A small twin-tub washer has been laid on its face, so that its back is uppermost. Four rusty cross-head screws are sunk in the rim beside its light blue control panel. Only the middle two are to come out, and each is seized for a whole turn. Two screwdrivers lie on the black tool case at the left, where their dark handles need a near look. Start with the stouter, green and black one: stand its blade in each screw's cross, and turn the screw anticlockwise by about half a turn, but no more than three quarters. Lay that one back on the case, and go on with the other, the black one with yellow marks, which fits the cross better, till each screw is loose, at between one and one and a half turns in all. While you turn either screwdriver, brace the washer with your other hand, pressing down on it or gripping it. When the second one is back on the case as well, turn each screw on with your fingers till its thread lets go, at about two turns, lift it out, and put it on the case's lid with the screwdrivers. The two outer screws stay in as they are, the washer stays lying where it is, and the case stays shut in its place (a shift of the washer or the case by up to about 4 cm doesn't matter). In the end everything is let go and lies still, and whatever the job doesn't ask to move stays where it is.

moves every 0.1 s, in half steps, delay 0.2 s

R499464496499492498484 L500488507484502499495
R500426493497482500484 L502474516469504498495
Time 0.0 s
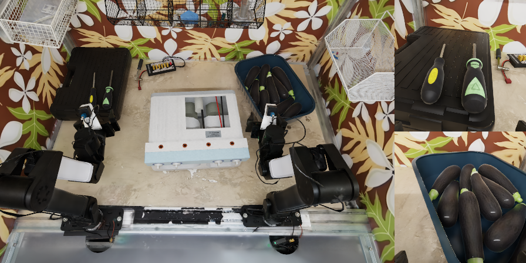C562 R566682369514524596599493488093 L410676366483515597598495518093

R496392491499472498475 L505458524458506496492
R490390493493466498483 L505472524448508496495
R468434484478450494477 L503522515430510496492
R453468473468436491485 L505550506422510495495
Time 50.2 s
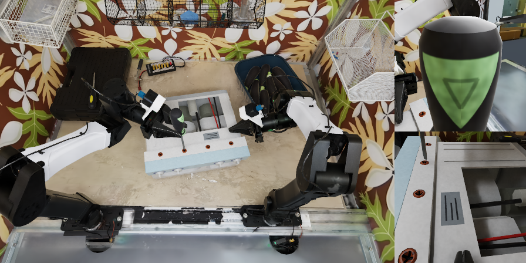C562 R527661340407537496495498600000 L492631322591500458458499409029

R509536486494496485500 L496532491497506502490
R511536487494496485500 L497528492497504502490
R509536486494496485500 L497526492494502502490
R509536486494496485500 L498526494492502503490
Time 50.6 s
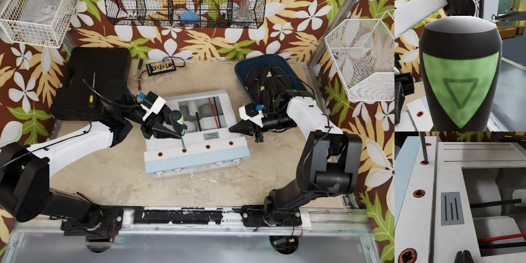C562 R527661340407537496495498600000 L491632321589500455455501411029

R511536487494496485500 L498526497491500504490
R509536486494496485500 L499524498489500505490
R509536486494496485500 L499526498489500505490
R511536487494496485500 L499524498489500505490
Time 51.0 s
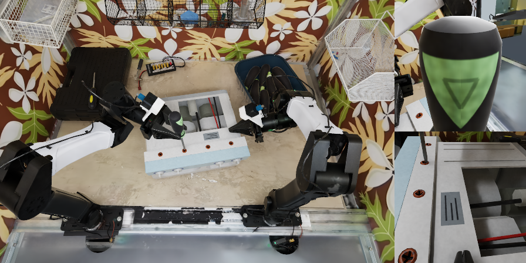C562 R527661340407537496495498600000 L491632321589500454454503411029

R511536487494496485500 L500524500488500507490
R509536486494496485500 L501524502486500508490
R509536486494496485500 L501524502486500508490
R509536486494496485500 L501524502486500508490
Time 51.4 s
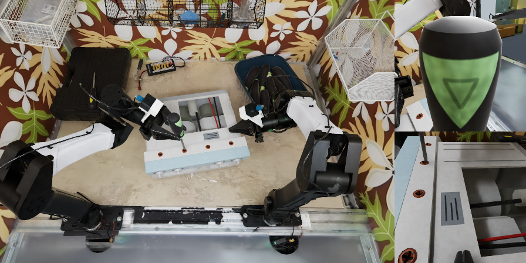C562 R527661340407537496495498600000 L491632320589499454454505411029

R509536486494496485500 L501524502487500509490
R509536486494496485500 L502524503487500509490
R509536486494496485500 L502522503487500509490
R509536486494496485500 L502522503486500508490
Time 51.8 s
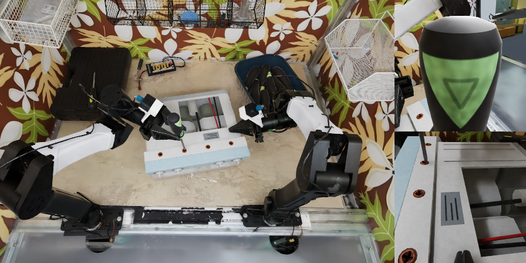C562 R527661340407537496495498600000 L491632320589499454455506411029

R509536486494496485500 L501522502486500508490
R509536486494496485500 L501522502486500508490
R509536486494496485500 L501524502486500508490
R509536486494496485500 L501524502486500508490
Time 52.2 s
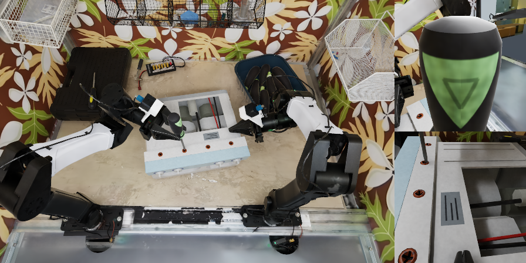C562 R527661340407537496495498600000 L491632320589499455455505411029

R511536487494496485500 L501524502486500508490
R509536486494496485500 L501522502486500508490
R509536486494496485500 L502522503486500508490
R509536486494496485500 L502522503486500508490
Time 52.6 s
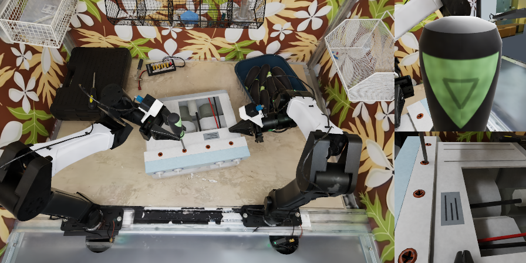C562 R527661340407537496495498600000 L491632320589499455455506411029

R511536487494496485500 L502512496486494508490
R509536486494496485500 L501502492488486507490
R509536486494496485500 L500506490488478507490
R511536487494496485500 L500510493490476507490
